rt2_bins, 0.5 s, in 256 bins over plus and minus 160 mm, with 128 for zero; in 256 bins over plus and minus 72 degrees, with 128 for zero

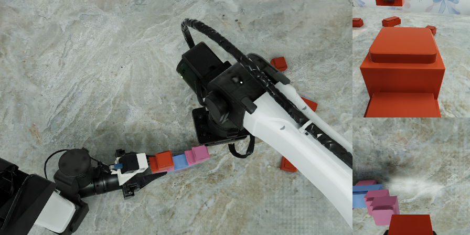R 302 -86 134, 0 0 -100, 16 -99 0, 31. L 253 37 46, 21 -96 -21, -98 -22 2, 31. Camera 152 2 742, 29 -1 -96, -4 -100 0

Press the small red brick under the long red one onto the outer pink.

0 115 145 116 128 128 133 255 128 128 128 128 128 128 255
